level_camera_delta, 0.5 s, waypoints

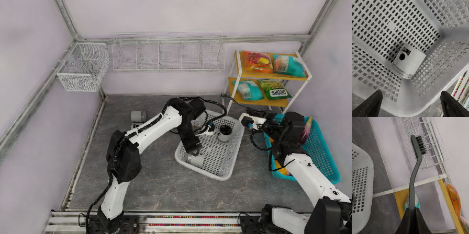R 301 576 502, -43 13 89, 33 -90 29, 8. L 61 700 401, 25 96 -9, 29 -16 -94, 78. Camera 852, -1 78 63, 100 2 0

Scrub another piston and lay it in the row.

R500500500500500500492 L530510503504545487499
